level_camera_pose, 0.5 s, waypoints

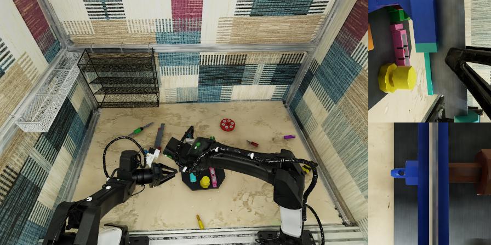R 21 733 419, -1 88 48, 100 -3 8, 5. L -54 742 375, 93 29 24, 31 -95 -7, 33. Camera 872, -1 76 65, 100 1 0
R505683355499588548600497508005 L487685344593529524531405493033

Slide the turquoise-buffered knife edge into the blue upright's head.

R505683361498588548600497508003 L487685344593528524531405494034
